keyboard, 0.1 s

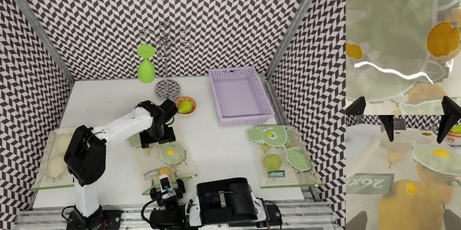R -55 831 230, -29 25 92, 95 -4 31, 89. L -78 780 370, 0 100 2, 97 -1 25, 92. Camera 861, -2 83 55, 100 2 0

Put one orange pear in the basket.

L> r1
